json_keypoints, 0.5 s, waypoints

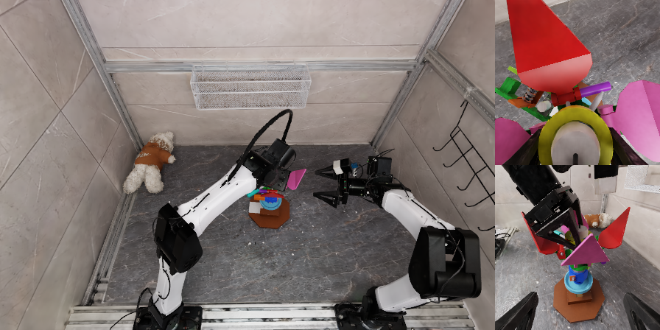R 347 -171 237, 25 95 -17, 97 -25 1, 86. L 380 -25 226, 53 -22 -82, -37 -93 1, 61. Camera -122 67 897, 64 -1 -77, -1 -100 0
{"right": {"points": [317.5, -285.1, 258.1, 296.2, -157.5, 236.7, 398.6, -184.0, 238.0]}, "left": {"points": [317.0, 0.8, 324.4, 365.5, -62.6, 226.1, 395.2, 12.5, 225.5]}}

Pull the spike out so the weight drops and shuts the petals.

{"right": {"points": [318.3, -285.4, 258.7, 296.3, -158.1, 236.2, 398.7, -184.0, 237.7]}, "left": {"points": [317.8, 1.2, 324.7, 362.2, -69.4, 226.0, 398.5, 19.3, 225.5]}}
